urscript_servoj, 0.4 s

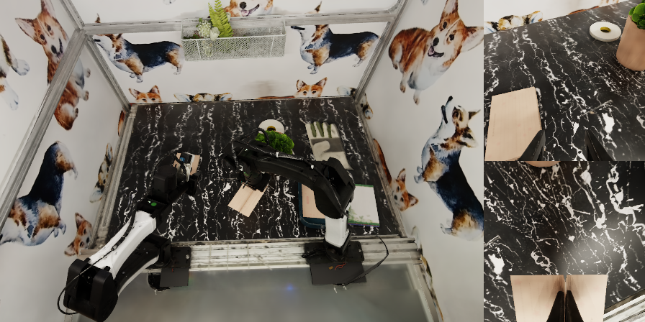R joints 53 107 89 -72 9 87, 226 -38 117, 12 -11 -99, -54 -84 3, 2. L joints -22 48 22 -5 4 2, 274 186 146, 78 -37 -51, -43 -90 0, 39. Camera -191 1 983, 52 1 -86, -3 -100 -3
servoj([0.9167, 1.8716, 1.5539, -1.2639, 0.1644, 1.5244]) # right
rq_move(249) # right
servoj([-0.3852, 0.8312, 0.3837, -0.0833, 0.0616, 0.0325]) # left
rq_move(148) # left

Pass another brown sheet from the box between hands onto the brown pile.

servoj([0.9407, 2.2929, 2.1914, -1.5033, 0.1961, 1.7532]) # right
rq_move(255) # right
servoj([-0.7728, 0.7777, 0.3620, -0.0940, -0.0223, -0.0157]) # left
rq_move(146) # left
